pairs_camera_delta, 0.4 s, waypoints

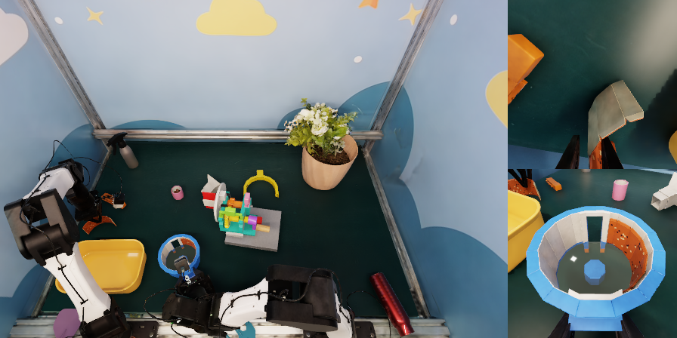R -198 323 819, -43 -27 86, 87 -38 31, 38. L -554 172 961, -1 64 77, 32 73 -60, 22. Camera 898, 0 -63 -77

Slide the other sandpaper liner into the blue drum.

R: position x=+0 y=+0 z=+0 rotation rx=-0.1 ry=-0.1 rz=+0.0 grip=-38 | L: position x=+0 y=+0 z=+0 rotation rx=+0.0 ry=-0.1 rz=+0.0 grip=-22
